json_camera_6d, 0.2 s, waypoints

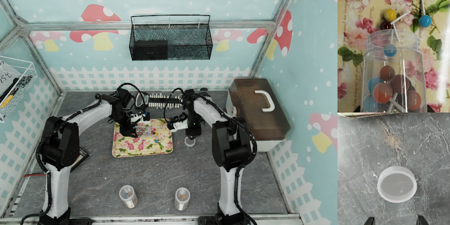R 108 106 928, -1 63 77, 1 -77 63, 36. L -163 90 950, 36 55 75, 13 77 -62, 54. Camera 864, 1 -63 -78
{"right": {"position": [0.108, 0.106, 0.928], "rotation": [-1.000, -0.014, 0.003, 0.012, -0.774, 0.633], "gripper": 0.036}, "left": {"position": [-0.163, 0.090, 0.950], "rotation": [0.922, -0.325, -0.208, 0.132, 0.771, -0.622], "gripper": 0.054}}

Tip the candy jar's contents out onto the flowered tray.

{"right": {"position": [0.108, 0.106, 0.929], "rotation": [-1.000, -0.014, 0.005, 0.014, -0.775, 0.632], "gripper": 0.034}, "left": {"position": [-0.168, 0.091, 0.946], "rotation": [0.926, -0.327, -0.189, 0.139, 0.760, -0.634], "gripper": 0.013}}
